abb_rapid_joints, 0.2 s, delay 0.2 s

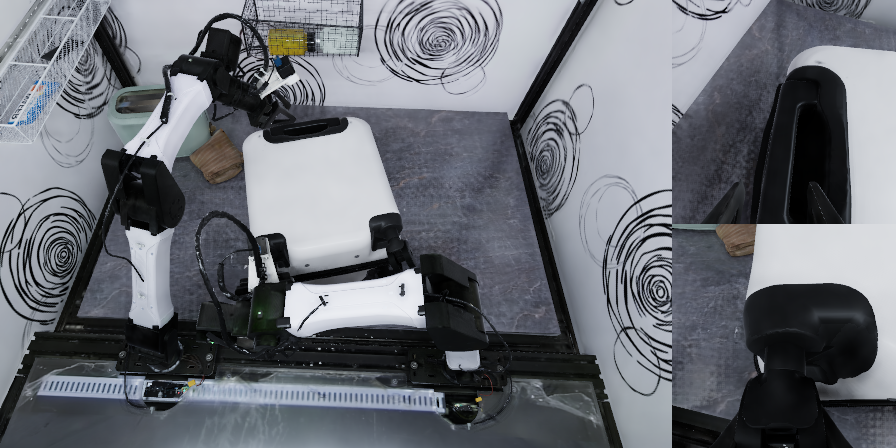R joints 91 108 87 -56 48 72, 121 87 176, 75 16 -65, 21 -98 1, 42. L joints -13 127 130 -58 41 44, 497 80 247, 27 -73 -63, -94 -35 1, 43. Camera -176 -43 894, 51 0 -86, 3 -100 2
T_ROB_R: MoveAbsJ [90.8,107.7,86.7,-56.1,48.2,72.3], vmax, fine, tool0;
T_ROB_R: g_MoveTo 42.3;
T_ROB_L: MoveAbsJ [-13.0,127.5,129.5,-58.2,40.7,43.8], vmax, fine, tool0;
T_ROB_L: g_MoveTo 43.2;

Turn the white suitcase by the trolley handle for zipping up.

T_ROB_R: MoveAbsJ [90.8,107.4,86.7,-56.5,47.4,71.8], vmax, fine, tool0;
T_ROB_R: g_MoveTo 36.1;
T_ROB_L: MoveAbsJ [-14.3,128.3,127.7,-54.9,40.1,42.3], vmax, fine, tool0;
T_ROB_L: g_MoveTo 44.0;
